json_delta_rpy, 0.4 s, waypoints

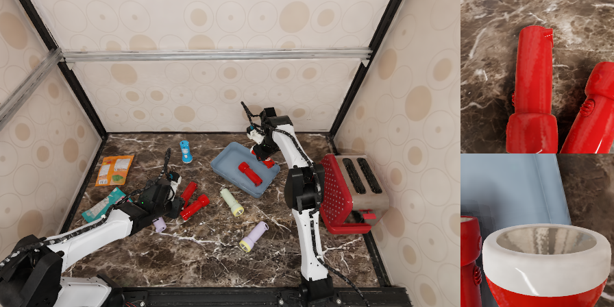R 522 -200 92, 23 12 -97, 61 -79 5, 35. L 314 136 95, 62 -25 -75, -37 -93 1, 48. Camera -125 -51 885, 64 -1 -77, -2 -100 0

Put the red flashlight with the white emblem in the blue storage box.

{"right": {"position": {"x": -4.6, "y": 1.3, "z": -30.4}, "rotation": {"roll": -8.5, "pitch": -5.8, "yaw": -0.3}, "grip": 0.21}, "left": {"position": {"x": 51.6, "y": -19.5, "z": 14.7}, "rotation": {"roll": -4.4, "pitch": 4.4, "yaw": -1.0}, "grip": 0.51}}
